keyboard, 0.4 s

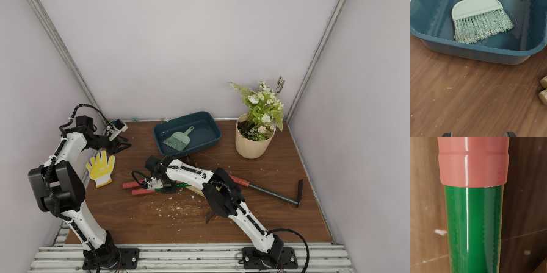R -180 862 415, -9 98 16, -12 -17 98, 22. L -377 711 567, 63 65 44, 58 -1 -81, 35. Camera 883, -1 76 65, 100 1 0

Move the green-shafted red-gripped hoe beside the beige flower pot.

R> d4 r33 s2 i1 j2 x22
